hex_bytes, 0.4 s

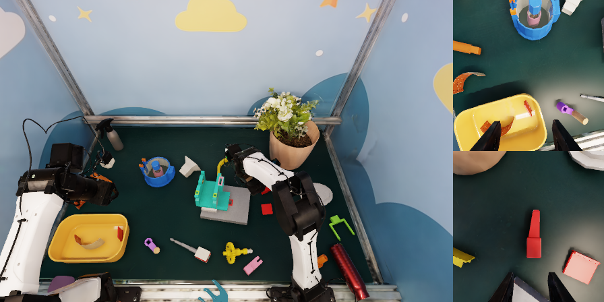R 133 832 500, 39 90 20, 45 0 -89, 39. L -372 667 376, 10 91 41, 97 1 -26, 55. Camera 898, 0 77 63, 100 0 0

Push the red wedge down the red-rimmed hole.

81F82490A7E87E480D9A18008008008008008006C4
